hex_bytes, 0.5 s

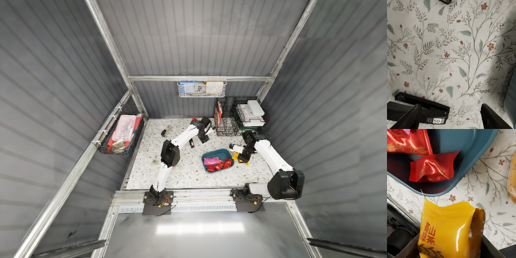R 347 750 331, -5 100 -3, 57 6 82, 54. L 83 754 519, 23 93 27, 47 13 -87, 69. Camera 882, 0 78 63, 100 0 0

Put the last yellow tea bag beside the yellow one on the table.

5EC9EDB19793825AEF8388C8D3E7456766E8C25330
